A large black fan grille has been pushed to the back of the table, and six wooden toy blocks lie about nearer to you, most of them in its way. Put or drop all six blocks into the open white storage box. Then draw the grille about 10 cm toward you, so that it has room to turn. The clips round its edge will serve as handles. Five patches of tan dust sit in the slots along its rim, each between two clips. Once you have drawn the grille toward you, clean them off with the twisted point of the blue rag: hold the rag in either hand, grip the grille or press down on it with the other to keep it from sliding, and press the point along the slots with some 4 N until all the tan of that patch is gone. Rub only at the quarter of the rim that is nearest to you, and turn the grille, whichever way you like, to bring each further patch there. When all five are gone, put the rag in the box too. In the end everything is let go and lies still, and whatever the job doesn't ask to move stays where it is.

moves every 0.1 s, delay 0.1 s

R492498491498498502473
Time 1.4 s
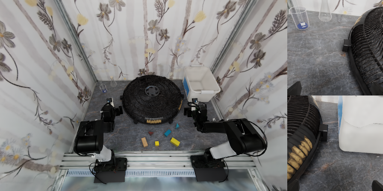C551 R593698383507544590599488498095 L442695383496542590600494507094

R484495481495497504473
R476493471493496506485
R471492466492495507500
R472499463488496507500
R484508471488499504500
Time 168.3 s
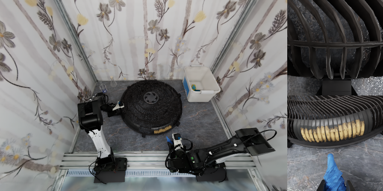C551 R542701314472555579596514524026 L445713375550586513525500403027

L510498502501516494490
L512498499500514494490
L512499499500513494490
L512499501501513494490
L512500501501513495490
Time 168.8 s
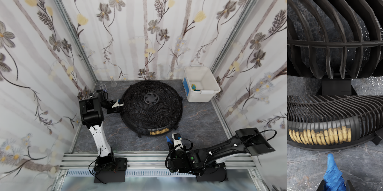C551 R542701314472555579596514524026 L443713379551586508516500401027

L513500499500512495490
L513501500500511494490
L513502500499509494490
L513502499499508494490
L514501497499507494490
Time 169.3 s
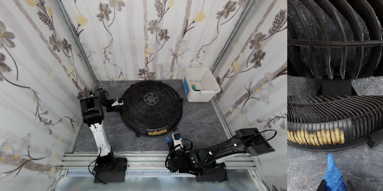C551 R542701314472555579596514524026 L443713382551586506512500401027

L515501495499507494490
L515501494499506494490
L515501494499506494490
L515501494499506494490
L515501494499506494490
L514501493499505494490
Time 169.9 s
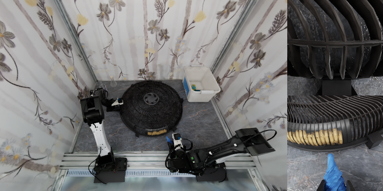C551 R542701314472555579596514524026 L443714383552586505510500400027

L513501493499505495490
L510501494499503495490
L507501495498501496490
L504501496498499497490
L501501497498498499490
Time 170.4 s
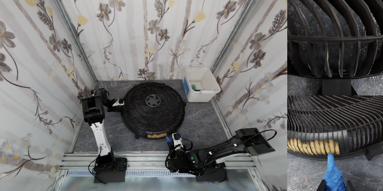C551 R542701314472555579596514524026 L446714381555583502504500400027

L500501498498498500490
L499501498498498500490
L499501498498498500490
L499501498498498500490
L499501498498498500490
hold
R502501507499499500490
R503503516499498499490
R502507517
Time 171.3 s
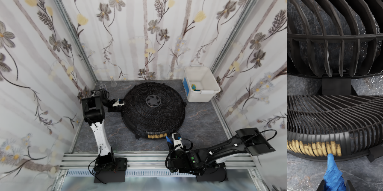C551 R542699316471554579596516524026 L446714381556583502504500400027

R501514514499497497490
R497516507499495496490
R496516505498496497490
R497515505498497497490
R498514503498497497490
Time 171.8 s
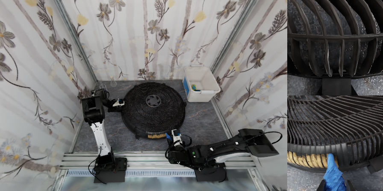C551 R541701321471554579596515525026 L446714381556583502504500400027

R498513501498498497490
R498513499497498497490
R494513496497499497490
R490513493496499498490
R485513490495500498490
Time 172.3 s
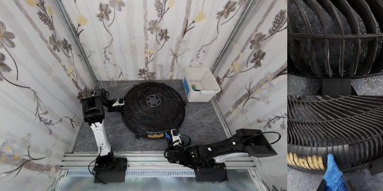C551 R541701322472551581596513525026 L446714381557582503505500400027

R483512488494500499490 L500500498
R481511488493500500490 L501500497
R483511488493501500490 L501500497
R478509488492500501490 L501500497
R474508487491500502490 L501500497
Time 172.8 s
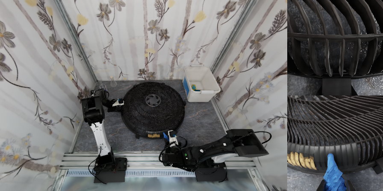C551 R537701321477550584597508521026 L446714382557582504506500400027

R469506486490500504490 L501500497
R469506487491500504490 L501500497
R478508493494501501490 L501500497
R483510497496502499490 L501500497
R484511500497502498490 L501500497
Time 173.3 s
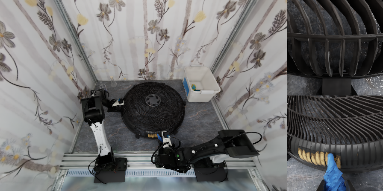C551 R525701318476553581597514520026 L446714382557582504506500400027

R484510502497502498490 L501500498
R483509504497502498490 L500500498
R482508505497503498490 L499500498
R482510506497503498490 L499500498
R484512505497503497490 L499500498
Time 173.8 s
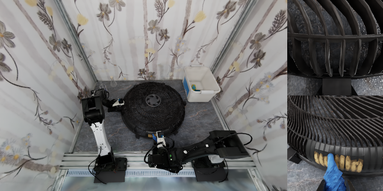C551 R517701319477553581597515518026 L446714381557582503506500400027

R486514505497503497490 L499500498
R489514505497503497490 L499501498
R493515505497503496490 L499501498
R496515506497503496490 L499501498
R495514506497503496490 L499501498
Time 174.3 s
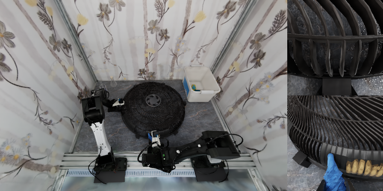C551 R511701319478553582598514516026 L446714382556582503506500400027

R492514505497503498490 L499501498
R492513504497503499490 L500501497
R491513503496503500490 L500501496
R490512503496503501490 L501502496
R490512503496502501490 L501501496
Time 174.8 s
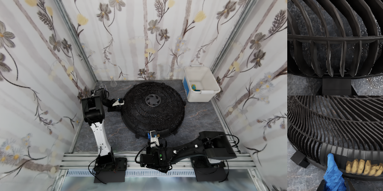C551 R510701319482553583598511514026 L445713382556583504506500400027

R491512502496501502490 L501501496
R492512502496501502490 L501501496
R498513502496501499490 L501501497
R500500500500500500490 L500501497
L500501497
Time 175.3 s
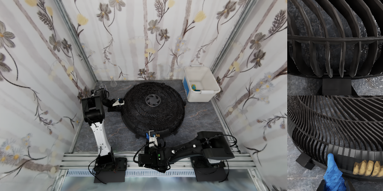C551 R507701319481553583598514514026 L446713382556583503506500400027

L501501497
L500501497
L500501497
L500501497
L500501498
L500501498
L500501498
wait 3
R503495492
R506489484
R514496481499501499490
R520503479497501499490
R530503487498500500490
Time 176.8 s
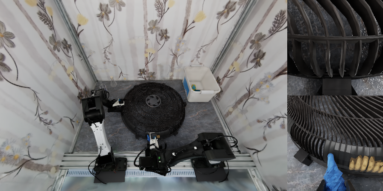C551 R510701315481554582598513514026 L446714380556583502504499400027

R541503494499498500490 L499500502
R535502499 L499500503
R531499500499497502490 L499500503
R529499499498495503490 L498500503
R526502500499495501490 L499500503
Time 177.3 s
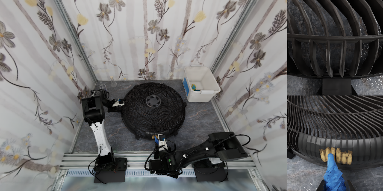C551 R525702314480555581598513516026 L446714380556583501504499400027

R520501499499495501490 L499500503
R513502499499495501490 L499500503
R508507504499496500490 L499500503
R500510508499497499490 L499500502
R493511510 L499500503
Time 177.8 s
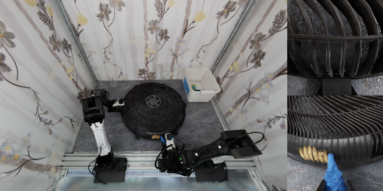C551 R532702316476554581597513520026 L446714380556583501504499400027

R492513510 L499500502
R494513508 L499500502
R495513506
R496512502497499499490
R496511498496498500490
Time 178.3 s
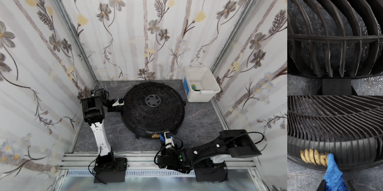C551 R531702318476552582597512520026 L445714381556583503506500400027

R495510497496499500490
R493510496496499500490 L502500499
R488509495496500500490 L502500499
R483509494495500500490 L502500499
R478508492495501500490
R475507490494501502490 L502500498
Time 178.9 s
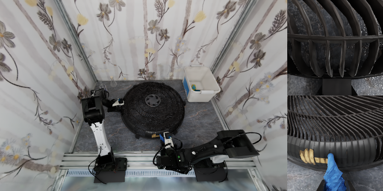C551 R530702319479551584598508519026 L445714382556583503506500400027

R475506489493500504490 L503500498
R474504488492500506490 L504500497
R475505488492500506490 L504500497
R482505494495501503490 L504500498
R487506498497501501490 L503500498
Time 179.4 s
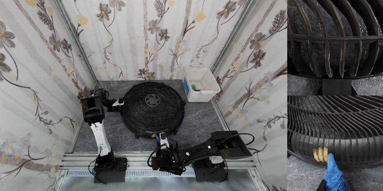C551 R524703317479554582598512518026 L445714382555583503506500400027

R489507501 L503500498
R489506500 L503500498
R491506500 L503500498
R493506501 L503500498
R495506502 L503500498
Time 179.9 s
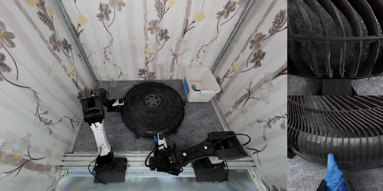C551 R521703316478554581598513517026 L445714381555583503506500400027

R495506502 L502500498
R500500500500500500490 L502500498
L502500498
L503500498
L502500498
L502500498
L502500498
L502500498
L502500498
L502500498
L502500498
L502500498
L502500498
R500491500 L497495512506499501534
R500482500499501500490 L491490525513497502534
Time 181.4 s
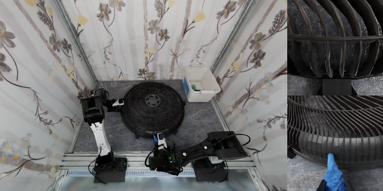C551 R521704316478554581598513517026 L445714381556583503506499400031

R499482500 L490490527513497502529
R497475500495503500490 L482489530515496503500
R498473500492505498490 L479490525513496502500
R499470499489507496490 L473488521511496502500
R503470498487508495490 L468485518510497502500
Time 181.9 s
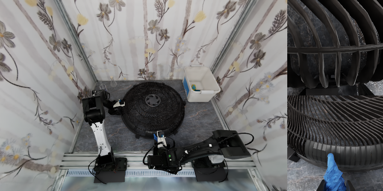C551 R519694317482558580598512513026 L447714377556583497505493400060

R507473497486508493490 L461481518511497502500
R510476497486508492490 L456478518511497503500
R511485497489506493490 L463483519512497503500
R511486496489506493490 L467480520512498504500
R511486496488507492490 L470475521512499504500
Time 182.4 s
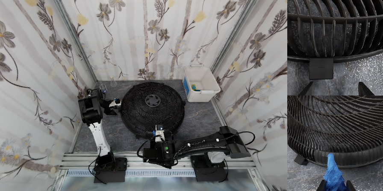C551 R519684317491567573599509504026 L441710374558581494507488401060

R507480496487508492490 L469470525514499505500
R505480496487508492490 L468469525514498505500
R508492496490505492490 L472479522513497505500
R510502496493503492490 L475486523514497505500
R510507496495502493490 L476491524515498505500
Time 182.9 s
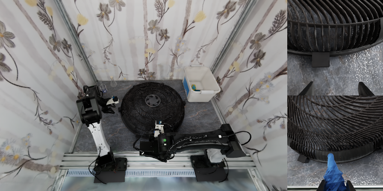C551 R520675316500576565600504495026 L439702373559580491506485401060

R505506496496501496490 L476492526516498506500
R502505497497501498490 L475492527516497506500
R500504498 L475492528516497506500
R500503498 L477493528516498506500
R499502499 L483495525514499506500
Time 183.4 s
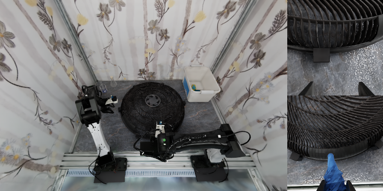C551 R521677316503578563600501495026 L435701375558581496508489401060

L491498519511500504500
L495499514508500503500
L497498510506500502500
L498497506504500502500
L499497503
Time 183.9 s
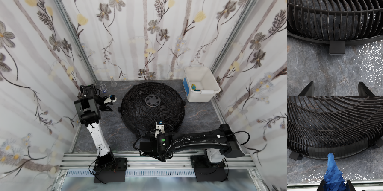C551 R521677315503578562600501494026 L433701380556583503508498400060

L500496501
L501496500
L501497499
L501498499
hold
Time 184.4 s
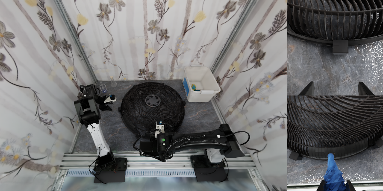C551 R521677315503578562600501494026 L433700381555583505508500400060

L501501499
L501501498
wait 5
R500500502
R499500507499501499490
R497500515498502499490
R495501525496502499490
R495502533494501498490
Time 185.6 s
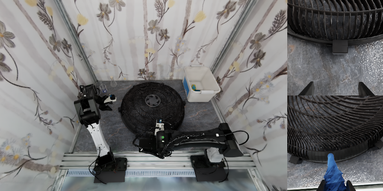C551 R521677319505578562600501491026 L433700380555583504508500400060

R494502541492500498490
R493501549491499499490
R495501557490497500490
R499500564490496501490
R504498572491494502490
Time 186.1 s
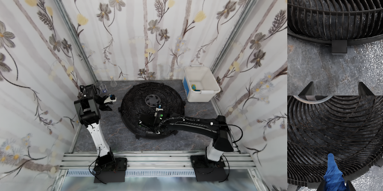C551 R523677343511584553598498481026 L433700380555583504508499400060

R509496578492493504490
R516495583494491505490
R524492588497490506490
R534490590500489506490
R543487591503488506490
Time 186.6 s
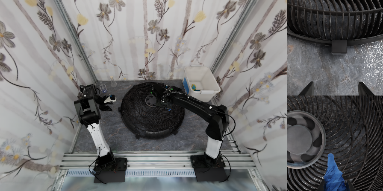C551 R539675379509588546597501477026 L433700380555583504508499400060

R553484589506487506490
R561481585509486504490
R568479579512486503490
R573477572514486501490
R575476564515486499490
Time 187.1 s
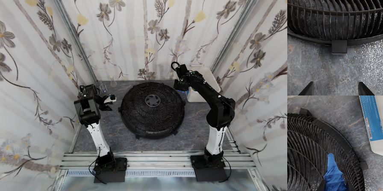C551 R574670411506586551597506478026 L433700380555583504508499400060

R575475556516486497490
R572475547516486495490
R566476539515487494490
R557476532515488494490
R546478526514488494490
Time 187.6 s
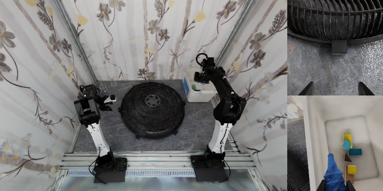C551 R608664424509579561598503482026 L433700380555583504508499400060

R532481521512489495490
R516483518510490496490
R502486516509491498490
R492489514508492499490
R490490513507493500490
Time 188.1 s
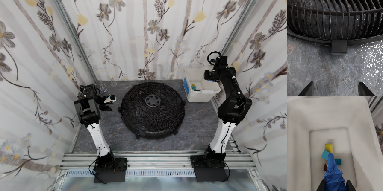C551 R623661427511575565599498486026 L433700380555583504508499400060

R492491512506494500490
R492491511506495500490
R492491511506495501490
R493492509505496501490
R494494507504497500490
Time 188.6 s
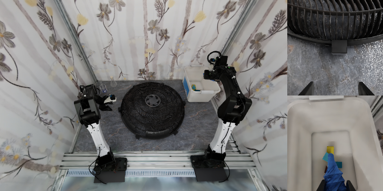C551 R623660428509573568599499489026 L433700380555583504508499400060

R496496505503498500490
R497498503
R498500501
hold
R500502499
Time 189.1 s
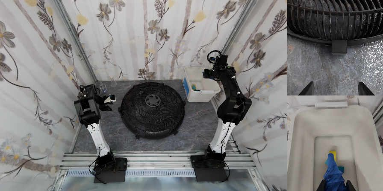C551 R621658431507570571600499492026 L433700380555583504508499400060

R500502499
R500502499
R500502498
R501502499
R501502499
R501502499
R501502499
R501502499
R501502499
R501502499
R501502499
R501502499
R501502499
R502515505
R504529511498501500490
R505540516
R506543521499501500490
R507542522499501500490
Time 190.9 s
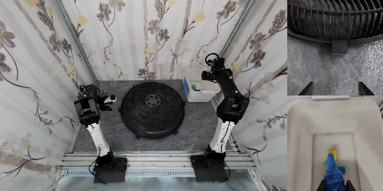C551 R622667433506573568600499492026 L433700380555583504508499400060

R506525518
R506522518
R507522519503500499490
R508530522
R507528517
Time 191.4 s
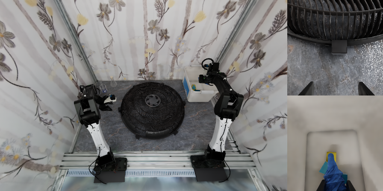C551 R623683439506574567600499492026 L433700380555583504508499400060

R507530517500501499490
R507527519
R508527522
R507516518503500499490
R507509517504500499490
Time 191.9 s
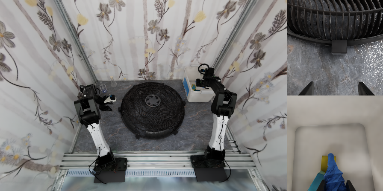C551 R624700443505578563600500492026 L433700380555583504508499400060

R507501518505500499490
R507499520505500499490
R506503517504500499490
R506502511503500499490
R506502508
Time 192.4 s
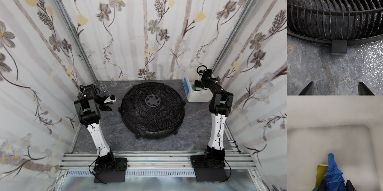C551 R624705447506577563600500492026 L433700380555583504508499400060

R506499509503500499490
R506500510503500499490
R506502510
R506502509
R506504508
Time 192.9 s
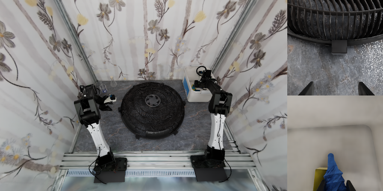C551 R625706449506576565600500492026 L433700380555583504508499400060

R506506507
R506506506
R505505503
R505505502
R505505501
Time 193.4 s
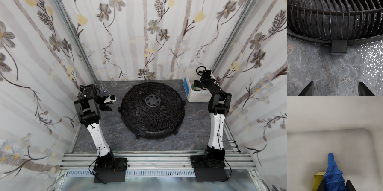C551 R625706450506575566600499492026 L433700380555583504508499400060

R505505501
R505504501
R505504501
R504503499
R502502498
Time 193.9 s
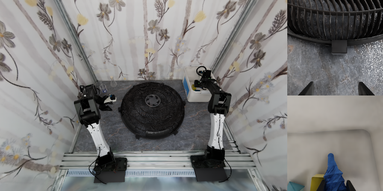C551 R626707451506575566600499492026 L433700380555583504508499400060

R500502498
R500502498
R500502498
R500502498
R499502498
R500502498
R499502498
R499502498
R500502498
R499502499
R500502498
R500502499
R500502499
R500502499
R500502499
hold
R500502499499501500520
R500502499499501500520
